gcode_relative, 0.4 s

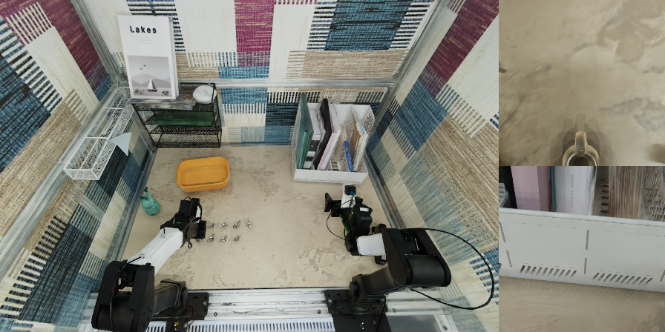R 368 -316 98, 97 -2 -26, -1 -100 4, 89. L 264 272 29, 42 -3 -91, -8 -100 -1, 3. Camera -104 64 904, 62 -1 -79, -2 -100 0

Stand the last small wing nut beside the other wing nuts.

T2 G91 G1 X-2.5 Y0.2 Z-6.1 A0.3 B1.3 C0.0 S0.0
